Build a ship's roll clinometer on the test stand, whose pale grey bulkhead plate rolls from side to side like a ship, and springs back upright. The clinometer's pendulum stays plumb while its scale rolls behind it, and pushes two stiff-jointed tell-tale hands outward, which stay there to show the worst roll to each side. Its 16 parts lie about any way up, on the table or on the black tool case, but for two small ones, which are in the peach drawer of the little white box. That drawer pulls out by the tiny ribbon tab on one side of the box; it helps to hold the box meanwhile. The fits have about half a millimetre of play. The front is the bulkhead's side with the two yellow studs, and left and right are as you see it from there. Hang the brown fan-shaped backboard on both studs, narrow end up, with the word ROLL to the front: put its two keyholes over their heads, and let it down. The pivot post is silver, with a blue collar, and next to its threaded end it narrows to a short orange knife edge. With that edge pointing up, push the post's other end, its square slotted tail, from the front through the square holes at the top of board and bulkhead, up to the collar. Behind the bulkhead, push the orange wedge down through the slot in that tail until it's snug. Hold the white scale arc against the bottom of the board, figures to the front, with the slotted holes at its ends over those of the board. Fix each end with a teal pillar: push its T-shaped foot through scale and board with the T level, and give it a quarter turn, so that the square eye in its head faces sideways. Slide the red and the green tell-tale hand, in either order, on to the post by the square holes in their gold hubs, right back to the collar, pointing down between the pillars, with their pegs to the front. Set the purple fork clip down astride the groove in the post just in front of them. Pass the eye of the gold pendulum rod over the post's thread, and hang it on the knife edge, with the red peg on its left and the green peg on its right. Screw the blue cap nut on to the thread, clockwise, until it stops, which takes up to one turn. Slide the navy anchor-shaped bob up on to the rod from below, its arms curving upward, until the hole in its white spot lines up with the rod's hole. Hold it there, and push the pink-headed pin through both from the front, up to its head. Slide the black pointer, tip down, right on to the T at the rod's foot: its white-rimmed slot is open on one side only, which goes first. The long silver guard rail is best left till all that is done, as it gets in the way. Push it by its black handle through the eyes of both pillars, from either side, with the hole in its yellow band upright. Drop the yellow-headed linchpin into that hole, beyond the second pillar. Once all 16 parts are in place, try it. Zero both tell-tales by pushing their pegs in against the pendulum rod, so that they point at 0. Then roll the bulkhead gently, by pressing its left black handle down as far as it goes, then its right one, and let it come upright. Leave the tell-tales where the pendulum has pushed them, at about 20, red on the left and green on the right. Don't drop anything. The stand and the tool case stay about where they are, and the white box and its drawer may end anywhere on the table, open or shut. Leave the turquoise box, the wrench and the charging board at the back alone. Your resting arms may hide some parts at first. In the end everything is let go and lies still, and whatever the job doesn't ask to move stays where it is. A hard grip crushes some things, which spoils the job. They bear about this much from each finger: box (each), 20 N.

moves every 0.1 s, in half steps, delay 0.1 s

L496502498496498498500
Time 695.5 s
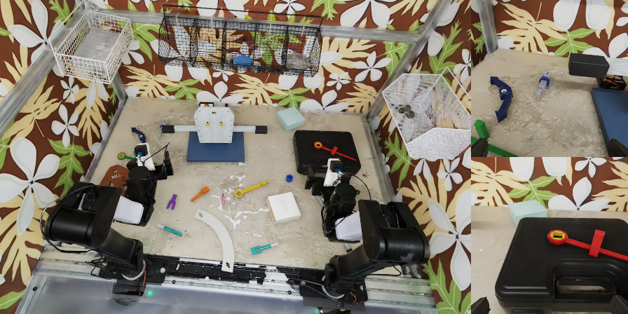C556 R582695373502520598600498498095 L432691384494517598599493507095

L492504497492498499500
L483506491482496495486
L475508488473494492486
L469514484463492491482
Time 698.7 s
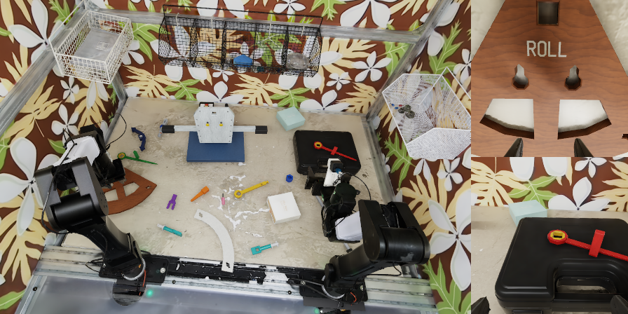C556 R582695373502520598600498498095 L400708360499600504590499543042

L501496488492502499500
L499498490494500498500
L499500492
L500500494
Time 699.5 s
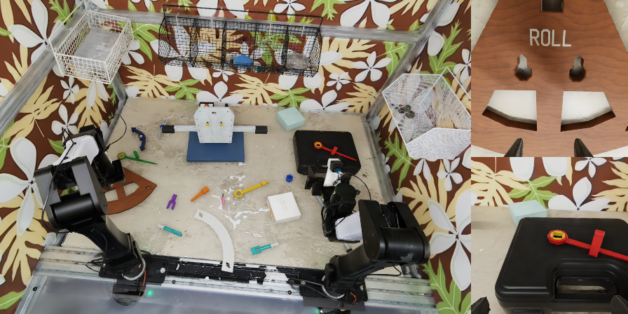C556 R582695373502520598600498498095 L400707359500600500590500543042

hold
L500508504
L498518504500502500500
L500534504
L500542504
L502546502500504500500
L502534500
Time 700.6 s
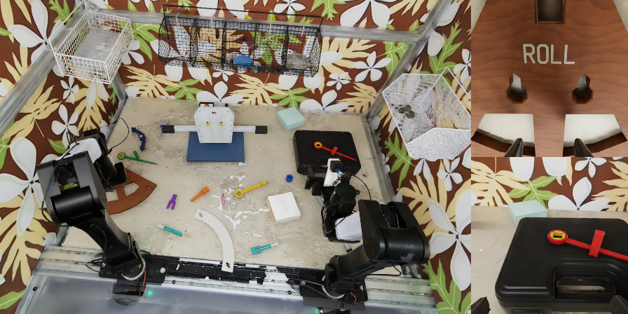C556 R582695373502520598600498498095 L399714360500600501591500542042

L504528496
L504526496
L504526496
L505522494
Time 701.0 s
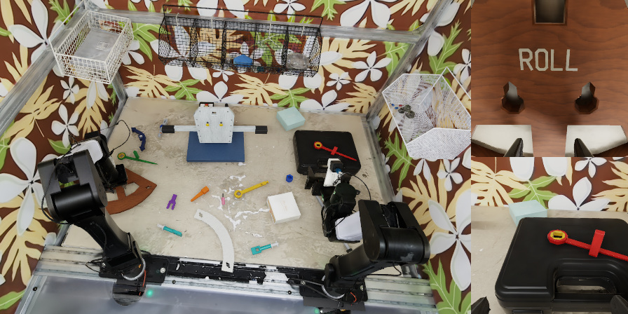C556 R582695373502520598600498498095 L399717360500600501591500542042

L505518494
L505514494
L505512494
L505512494
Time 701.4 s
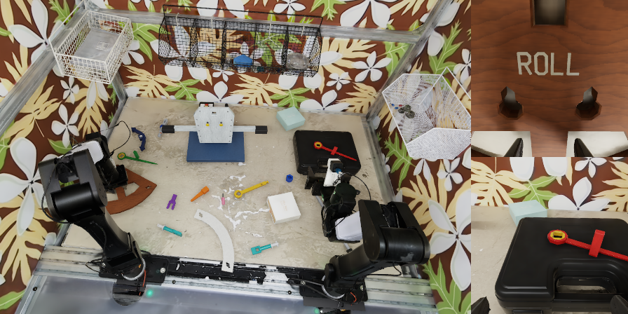C556 R582695373502520598600498498095 L399717360500600501591500542042

L505512492
L505510494
L502506496
hold
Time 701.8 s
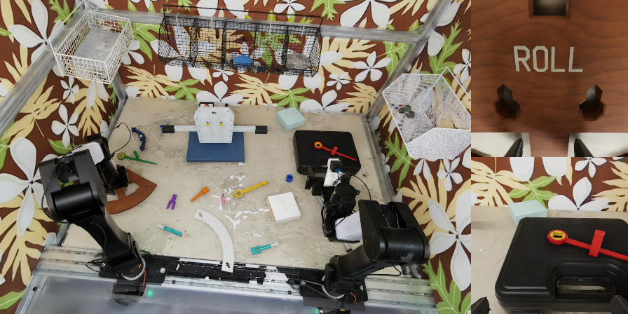C556 R582695373502520598600498498095 L399719359500600500591500542042

hold
hold
L502500500500500500460
L502500500500500500460
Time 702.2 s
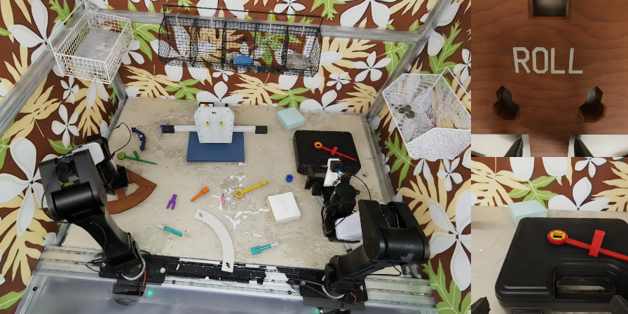C556 R582695373502520598600498498095 L399719359500600501591500542026

L500500500500500500475
L500500498500500500475
L500500498500500500475
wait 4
L500492500
L500482500
L510464503504500502490
L519446509510502503490
L542436521523504506490
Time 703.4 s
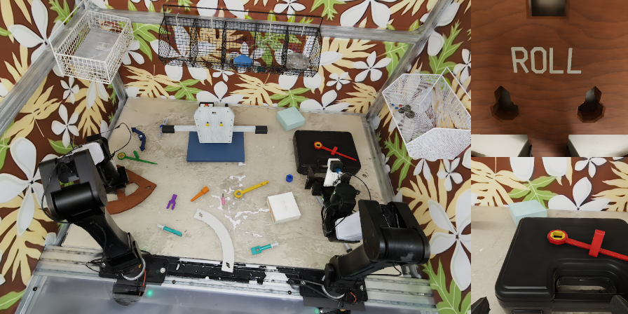C556 R582695373502520598600498498095 L400718359500600500591500541026

L563434533537506509490
L550452528531502506490
L551460536537500505490
L554464548543498507490
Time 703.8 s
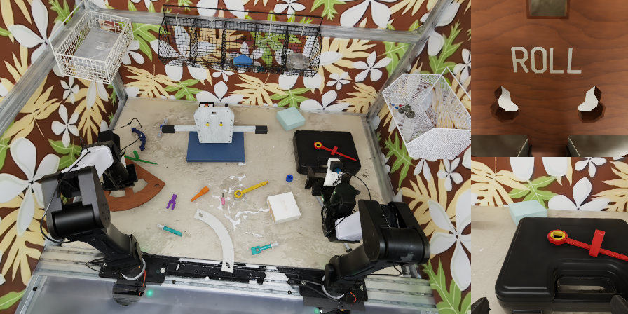C556 R582695373502520598600498498095 L409711361497599512594498535026

L548464546541498507490
L557454556549500506490
L555450566555498508490
L545454559549496506490
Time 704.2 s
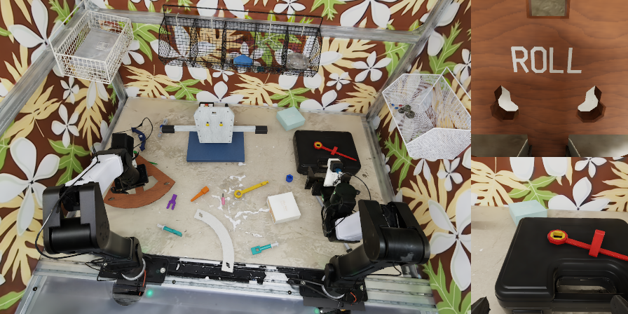C556 R582695373502520598600498498095 L420710363495596527595497530026

L555450564551498506490
L556444570557496505490
L547448562553494506490
L555440566556496503490
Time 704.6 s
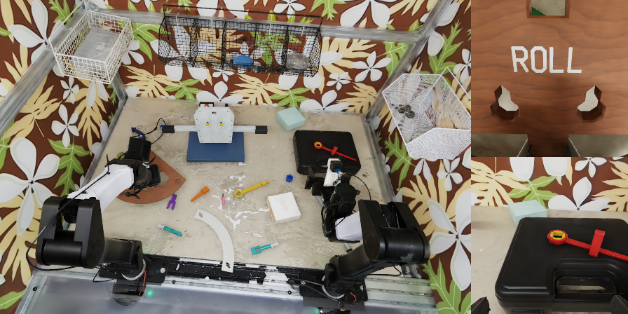C556 R582695373502520598600498498095 L430708367493590543597496523026

L558434572560494503490
L550434568556494501490
L558430570558496499490
L560426571562496499490
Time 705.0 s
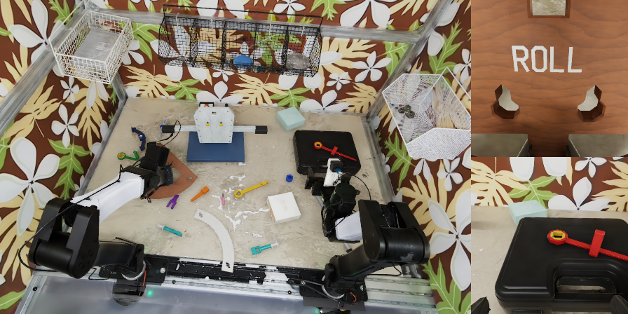C556 R582695373502520598600498498095 L439706371492581558598497519026

L551430564558494499490
L561428565560496497490
L564426569562496499490
L557430562556496497490
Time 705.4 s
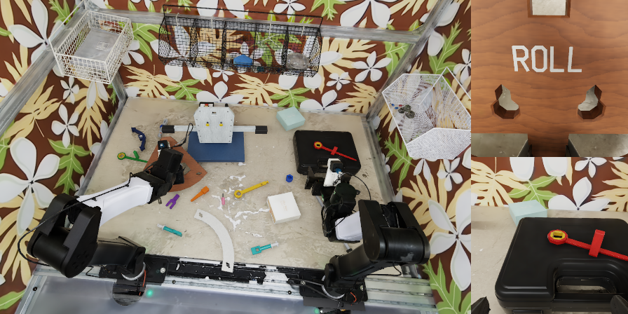C556 R582695373502520598600498498095 L449703376492568572599498513026

L563424563560496495490
L567416565564496495490
L559420559558496493490
L567416557560500493490
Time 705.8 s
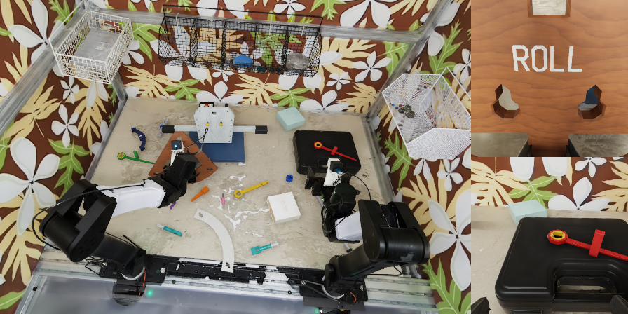C556 R582695373502520598600498498095 L460701381493554584600499509026

L569410559564500493490
L560416551558498493490
L570412549560502493490
L570400550563500491490
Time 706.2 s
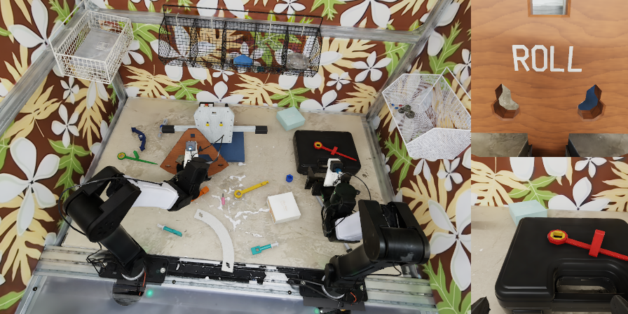C556 R582695373502520598600498498095 L468699385495539592600503504026

L564402547559500487490
L566396547557500485490
L560390547557500481490
L558394545553500482490
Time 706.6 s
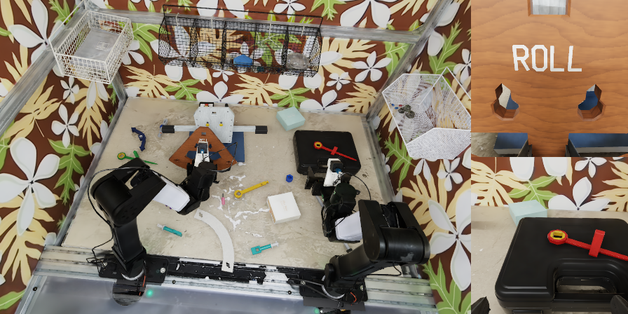C556 R582695373502520598600498498095 L477696390497523597600507501026

L547406534547502482490
L535412531539500483490
L527418532535500481490
L523424532531500481490
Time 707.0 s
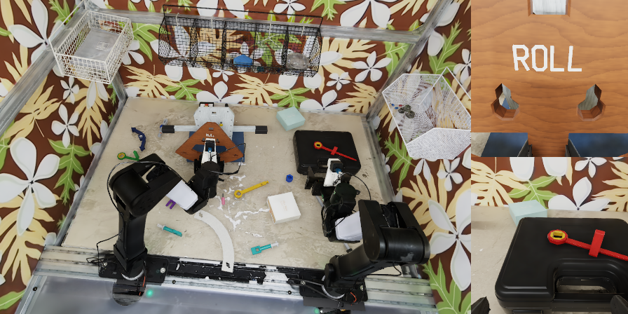C556 R582695373502520598600498498095 L482693394499512599600508500026

L521432532527500482490
L518438527525500484490
L516440529523500482490
L513442531521500482490
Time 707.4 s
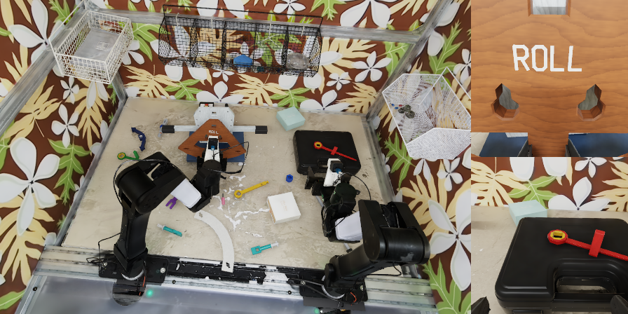C556 R582695373502520598600498498095 L484691396499508600600508500026

L510444529519500482490
L510444523519502482490
L511448517517502485490
L513450515517502485490
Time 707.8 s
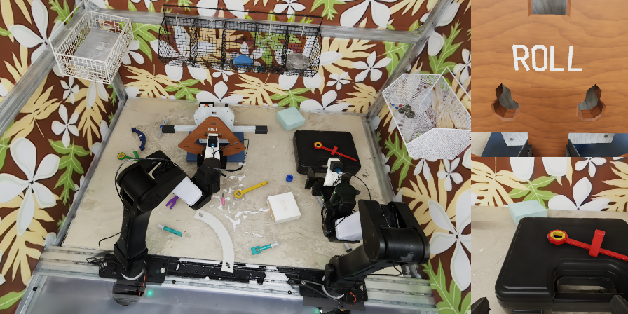C556 R582695373502520598600498498095 L483690398498507600600507502026

L511450515517502485490
L513450515517502485490
L511454513515502485490
L507466507511502489490
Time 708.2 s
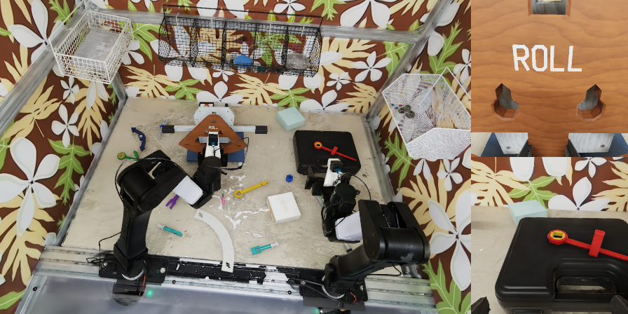C556 R582695373502520598600498498095 L484686399498503600600503502026

L502482502507502493490
L500492500
hold
hold
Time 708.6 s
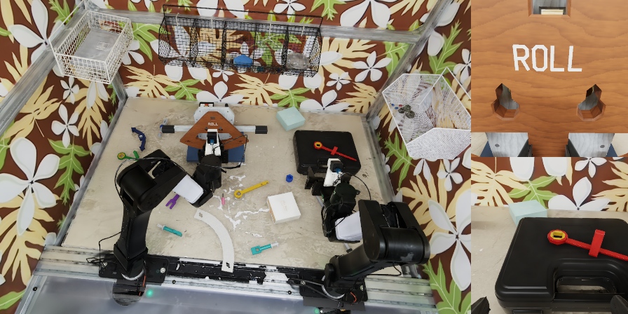C556 R582695373502520598600498498095 L485684400499499600600499501026

L500504500
L500506500
L500506500
L500506500
L500504500
hold
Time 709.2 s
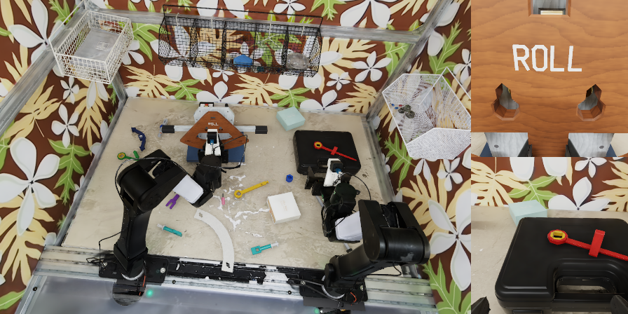C556 R582695373502520598600498498095 L484684400499499600600500501026

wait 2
L500502502
L500500506
L501498510
L503498510
L505498510
L504500506
L504502504
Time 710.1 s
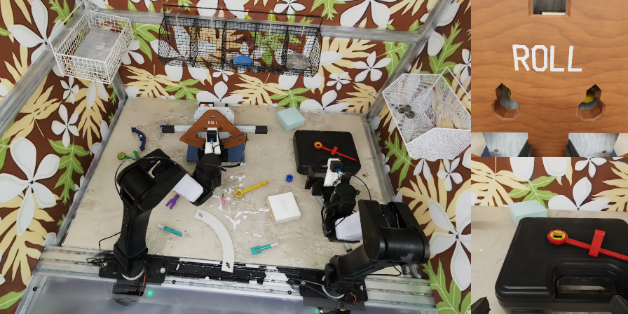C556 R582695373502520598600498498095 L484684401499499600600500501026

hold
hold
hold
hold
hold
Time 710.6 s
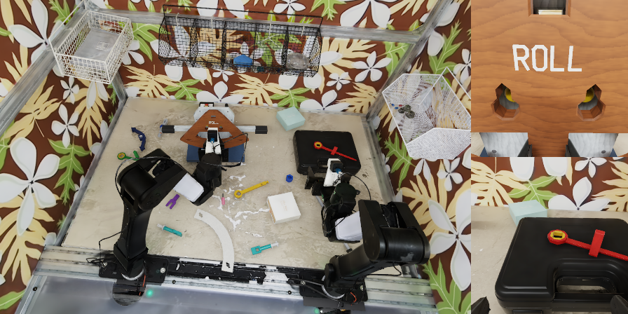C556 R582695373502520598600498498095 L485684401499499600600500501026

hold
L500500502
L500500504
L500500506
L499500508
L499500510
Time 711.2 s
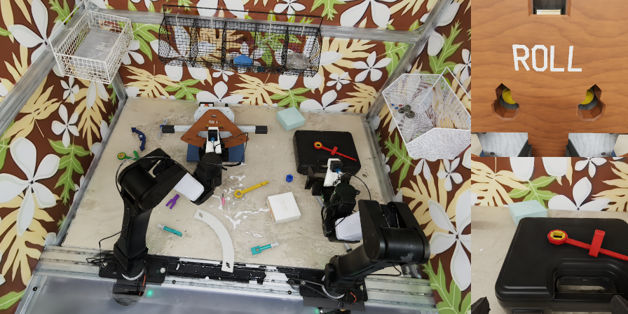C556 R582695373502520598600498498095 L485684402499499600600500501026

L499500510
L501500508
L500502506
hold
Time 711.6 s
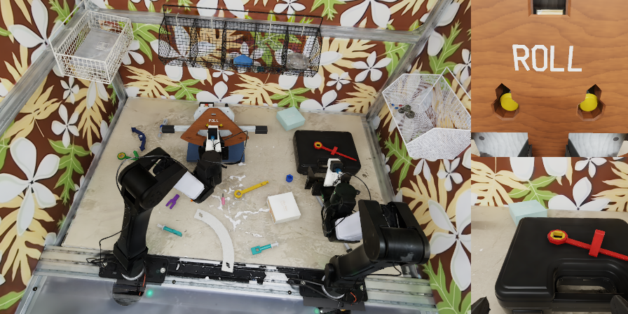C556 R582695373502520598600498498095 L485684403499499600600500501026

hold
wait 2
L500500502
L500500504
L501500508
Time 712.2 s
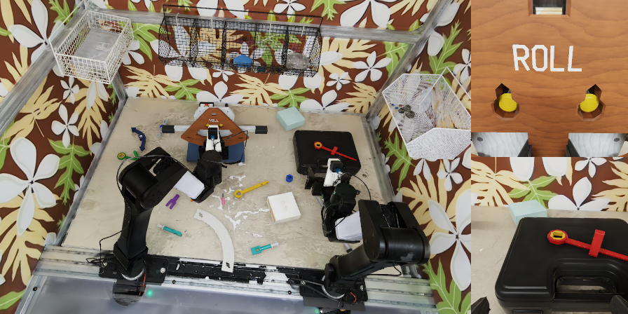C556 R582695373502520598600498498095 L485684404499499600600500501026

L499500510
L499500510
L501500508
L500500504
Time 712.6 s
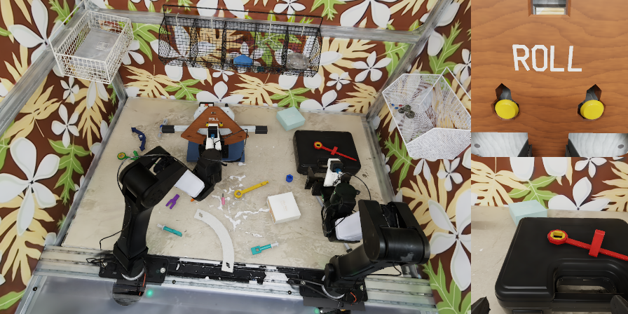C556 R582695373502520598600498498095 L485684405499499600600501501026

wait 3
L500502500
L500504500
L500508500
L500512500
L500514500
L500512500
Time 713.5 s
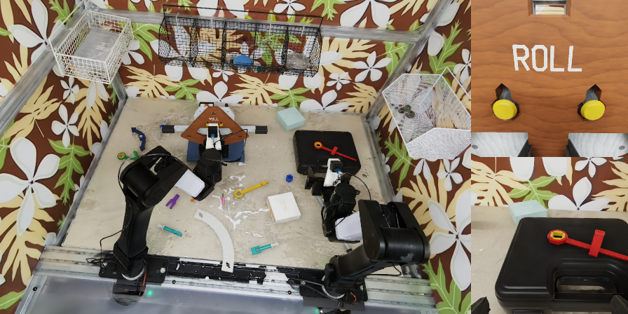C556 R582695373502520598600498498095 L485685406499499600600500501026

L500510500
L500508498
L500508498
L500506498
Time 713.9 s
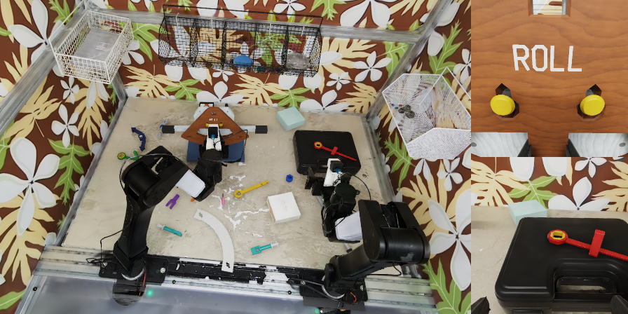C556 R582695373502520598600498498095 L485685406499499600600500501026

L500506498
L500506500
L500506500
L500506498
L500506498
L500506500
L500506500
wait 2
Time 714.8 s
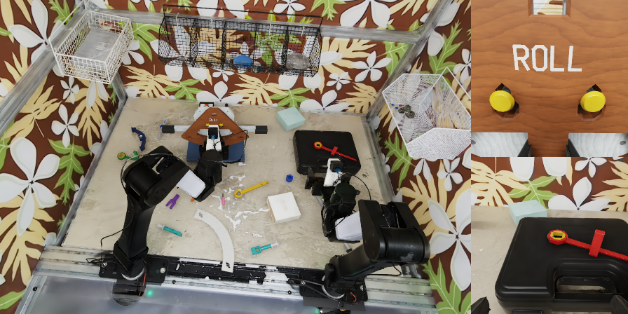C556 R582695373502520598600498498095 L485686406499499600600500501026

hold
L500504498
L498504498
L500508498
L500512498
L500512498
L500512498
L500508498
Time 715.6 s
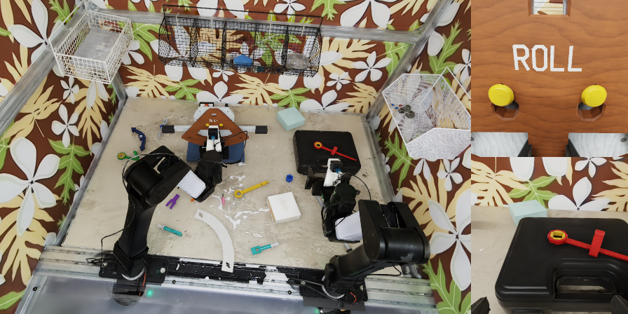C556 R582695373502520598600498498095 L485687406499499600600500501026

L500506498
L498506498
L498506498
L500506498
L500506498
L500506498
L500506498
L498506498
L498506498
L498506498
L498506498
L500506498
L500506498498500502514
L500506498498500502512
L500506498498500502511
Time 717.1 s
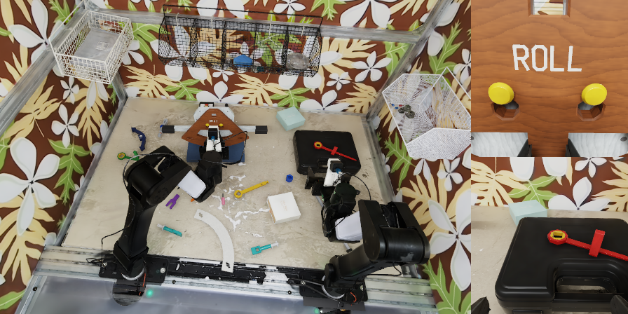C556 R582695373502520598600498498095 L485687406499499600600500501037

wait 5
L498498496
L499498492
L500498478
L501494466
